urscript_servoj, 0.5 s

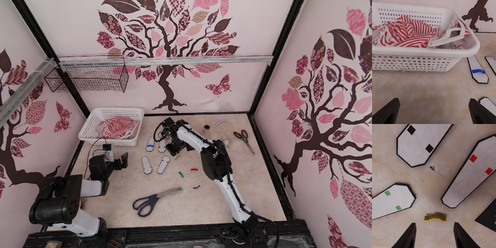R joints 35 139 123 -67 -2 -7, 403 -10 50, 8 10 -99, 68 -74 -2, 51. L joints 4 91 20 48 11 0, 379 302 82, 92 -12 -38, -10 -99 7, 94. Camera -128 -49 894, 66 -3 -75, -4 -100 0
servoj([0.6186, 2.4206, 2.1421, -1.1701, -0.0381, -0.1242]) # right
rq_move(116) # right
servoj([0.0702, 1.5869, 0.3409, 0.8353, 0.1947, 0.0014]) # left
rq_move(0) # left

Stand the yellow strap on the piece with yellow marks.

servoj([0.6226, 2.4289, 2.1459, -1.2145, -0.0141, -0.1003]) # right
rq_move(115) # right
